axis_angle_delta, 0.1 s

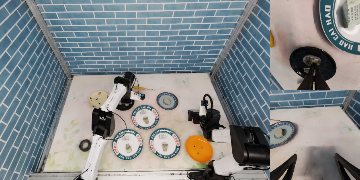R 364 -357 48, 85 -5 -52, -8 -100 -3, 93. L 492 77 50, 16 -6 -99, -97 16 -17, 4. Camera -78 74 899, 61 -5 -79, -10 -99 -1

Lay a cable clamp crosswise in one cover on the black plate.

right position: 0.0 0.0 0.0
left position: -0.2 0.1 0.0; rotation: -0.38 0.86 0.33 0.5; gripper: 0.0
